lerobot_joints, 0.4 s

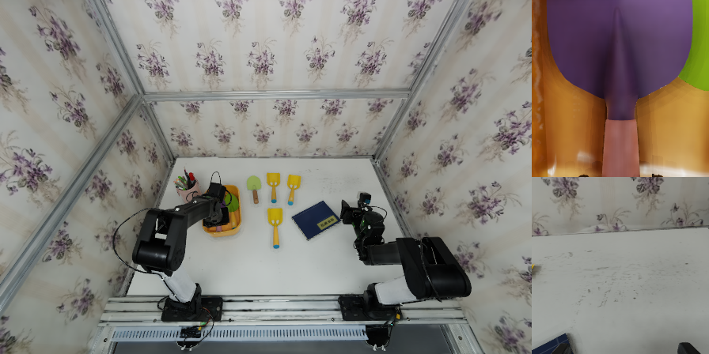R joints 1 85 13 59 2 3, 362 -300 122, 97 -2 -22, -3 -100 -5, 59. L joints -11 98 54 -30 -5 -20, 334 258 29, 28 5 -96, 17 -99 0, 33. Camera -129 47 877, 64 0 -76, 0 -100 -1
{"right_j1.pos": 0.8, "right_j2.pos": 85.3, "right_j3.pos": 12.9, "right_j4.pos": 58.6, "right_j5.pos": 2.2, "right_j6.pos": 3.4, "right_grip.pos": 66, "left_j1.pos": -10.5, "left_j2.pos": 98.4, "left_j3.pos": 53.7, "left_j4.pos": -30.0, "left_j5.pos": -5.3, "left_j6.pos": -19.6, "left_grip.pos": 37}

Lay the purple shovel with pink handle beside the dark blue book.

{"right_j1.pos": 0.8, "right_j2.pos": 85.3, "right_j3.pos": 12.9, "right_j4.pos": 58.6, "right_j5.pos": 2.2, "right_j6.pos": 3.4, "right_grip.pos": 67, "left_j1.pos": -10.7, "left_j2.pos": 98.8, "left_j3.pos": 55.4, "left_j4.pos": -32.2, "left_j5.pos": -4.8, "left_j6.pos": -19.8, "left_grip.pos": 0}
